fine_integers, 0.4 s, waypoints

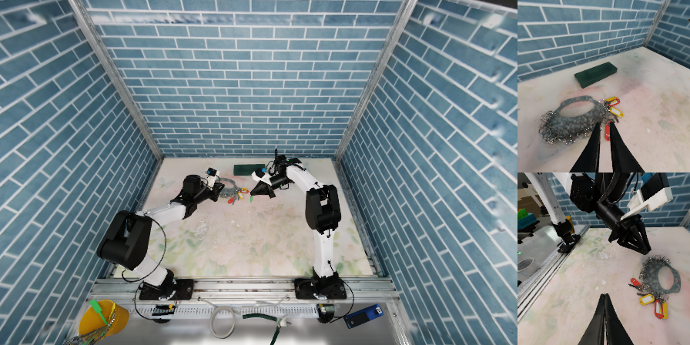R 347 -34 185, -26 89 -36, 96 24 -11, 2. L 419 122 144, 72 -55 -43, -56 -82 10, 14. Camera -131 -50 894, 65 -1 -76, -1 -100 1
34688,-3404,18547,-13053,-15410,-7592,197,41884,12195,14434,22810,-6329,13859,1374

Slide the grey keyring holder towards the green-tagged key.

34692,-3403,18554,-13052,-15414,-7586,44,46084,15642,12099,26176,754,14166,1356
